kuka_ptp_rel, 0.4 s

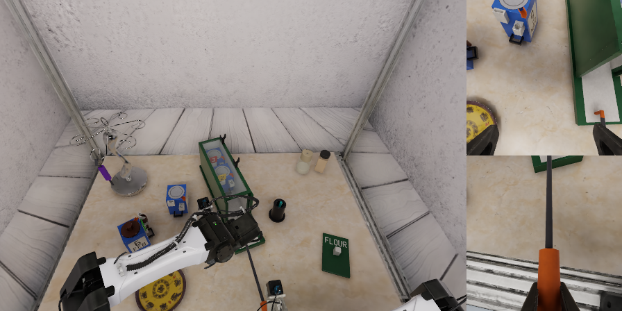R joints 101 69 50 -68 34 94, 58 -104 126, 55 15 -82, 13 -99 -9, 20. L joints -59 102 87 -66 -37 -76, 273 47 163, 58 20 -79, 33 -94 1, 94. Camera -75 5 863, 69 -4 -72, -4 -100 2

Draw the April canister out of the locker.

R: PTP_REL {A1 0.57, A2 -0.03, A3 7.23, A4 -8.66, A5 -0.07, A6 0.96}
R: GRIP(0.0)
L: GRIP(93.5)
